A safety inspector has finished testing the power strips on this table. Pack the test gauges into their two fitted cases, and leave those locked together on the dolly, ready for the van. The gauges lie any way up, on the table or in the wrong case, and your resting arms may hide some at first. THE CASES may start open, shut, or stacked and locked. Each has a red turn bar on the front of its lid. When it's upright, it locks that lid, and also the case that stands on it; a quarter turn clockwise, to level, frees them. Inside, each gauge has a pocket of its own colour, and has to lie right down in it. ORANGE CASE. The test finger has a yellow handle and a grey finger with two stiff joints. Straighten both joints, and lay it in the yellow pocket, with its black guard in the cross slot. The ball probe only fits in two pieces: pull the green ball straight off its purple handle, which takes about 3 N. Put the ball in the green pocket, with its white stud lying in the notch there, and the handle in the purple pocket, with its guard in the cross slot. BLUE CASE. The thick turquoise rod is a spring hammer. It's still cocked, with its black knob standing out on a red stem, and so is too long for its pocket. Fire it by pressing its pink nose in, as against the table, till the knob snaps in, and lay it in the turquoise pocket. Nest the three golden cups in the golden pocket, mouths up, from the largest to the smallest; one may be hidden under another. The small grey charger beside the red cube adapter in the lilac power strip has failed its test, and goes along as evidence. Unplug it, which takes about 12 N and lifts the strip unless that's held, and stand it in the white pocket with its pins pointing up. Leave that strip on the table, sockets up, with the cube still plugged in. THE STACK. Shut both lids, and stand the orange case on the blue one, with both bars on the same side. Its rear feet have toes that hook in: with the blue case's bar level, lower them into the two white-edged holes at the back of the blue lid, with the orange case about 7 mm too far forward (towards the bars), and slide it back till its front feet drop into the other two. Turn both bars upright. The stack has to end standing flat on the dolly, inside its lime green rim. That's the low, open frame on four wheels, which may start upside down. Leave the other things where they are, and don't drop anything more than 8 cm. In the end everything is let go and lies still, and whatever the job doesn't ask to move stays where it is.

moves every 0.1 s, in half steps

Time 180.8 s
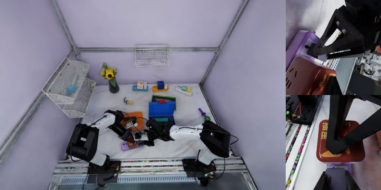C550 R490703318427566483479501598028 L484693316572556459544417465000

R492470499500496511490 L485528500503506514500
R492468499500496511490 L485526500503506514500
R490466498501496513490 L485526500503506514500
R486452498500494517490 L483532500504506517500
R483438500500494522490 L478536500503506519500
R478424500500492526490 L477542499504508521500
R473410498502490531490 L473546498505508524500
R474392496501488535490 L473546498505508524500
R476376497499488540490 L473546498505508524500
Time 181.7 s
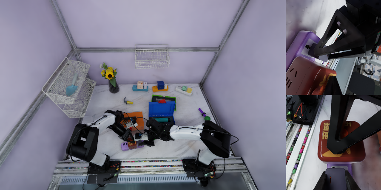C550 R490702317427566482478502598028 L484693315572556459544417465000

R483364500498488542490 L473546498505508524500
R486358503498490542490 L473546502505508524500
R487354505497490544490 L471546501507508525500
R495394502500492532490 L475540503507506520500
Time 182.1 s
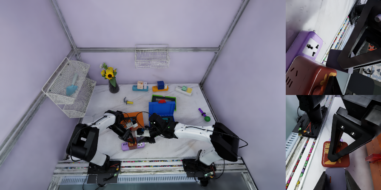C550 R489687318419555480475499597028 L485693315572555459544417465000

R510448497496494516490 L479536504506506517500
R517470496496496509490 L481530505506506517500
R522474500498498506490 L483526504505504515500
R524476499 L485522505504504510500
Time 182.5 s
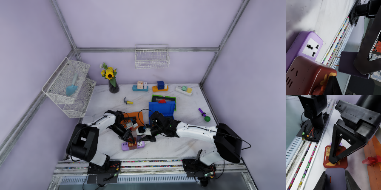C550 R490684319417551478474500597028 L485693315572555459544417465000

R527480498 L487518505504502510500
R523486496 L489518506504502510500
R517490494 L490518504504504510500
R514494493 L487518505504502510500
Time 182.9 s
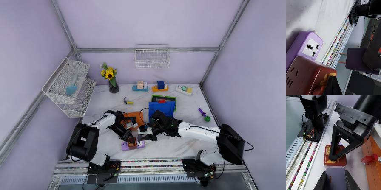C550 R492682319417551478474500597028 L485693315572555459544417465000

R514494493 L487518505504502510500
R513494495 L487518505504502510500
R511494494 L488518504504504510500
R510496496 L489518506504504510500
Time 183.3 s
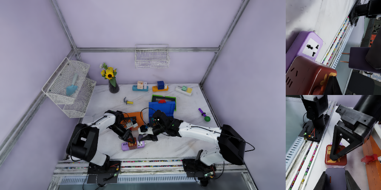C550 R492681319417550478474499596028 L485693315572555459544417465000

R508500497 L489518506504502510500
R505502498 L487518505504502510500
L487518505504502510500
L487518505504502510500
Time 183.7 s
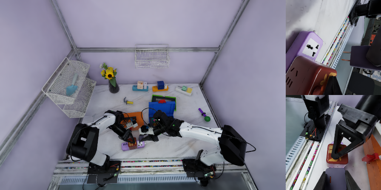C550 R493681318417550477473500596028 L485693315572555459544417465000

L488518504504504510500
L488518504504504510500
L489518506504502510500
R525484508507498505490 L493500508503502503500
R552468515514496508490 L496482509503500499500
R552466517534490518490 L492458514499496502514
R535474510554482526490 L491436516495492502506
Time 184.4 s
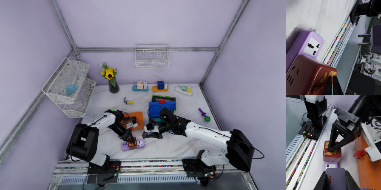C550 R499677322414548481474492596028 L484693315571557458545418464002

R516490502566474529490 L504422523483474510507
R506492507573472534490 L514418525469458518500
R502480516581474539490 L523418524457446526513
R501468520585474545490 L529418525449438529510
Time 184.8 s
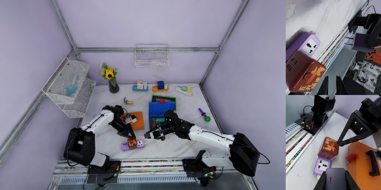C550 R504677321410541484466456583028 L485683320571561465558421481015

R501464518587474546490 L531422524446434532514
R500460517587472546490 L531422524446432532509
R500462515589472547490 L532422528446430532514
R503462514589472547490 L531424530446430532509
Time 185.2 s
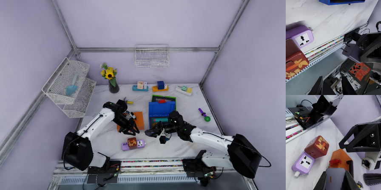C550 R505674323405527486469422555028 L490675324569567471572433518032

R504466512587472546490 L531424530448430533514
R504472512585472545490 L530426527446430532509
R504474510586472544490 L528434527443430533512
R507474509588474544490 L528444527441430534508
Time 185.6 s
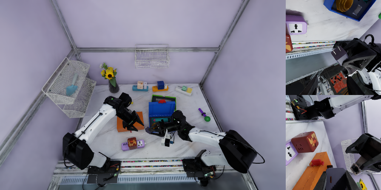C550 R507671324403514481483403517028 L494665329565572478571452552048

R508472507588474544490 L533462531442430537505
R510474506587474546490 L537474532443430535500
R506480502564480533490 L526486521457448526500
R503484499543488522490 L511488511471464514500
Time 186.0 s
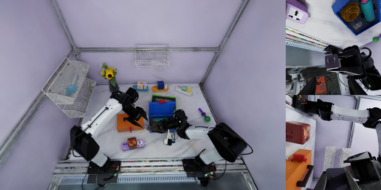C550 R509669325404504473501402482028 L499663334559578478558477578050

R500486496525494512490 L502486501483480506500
R497492501512500507490 L501482498491488501500
R497498507505502504490 L503480499494492498500
R496500509 L503480499497494497500
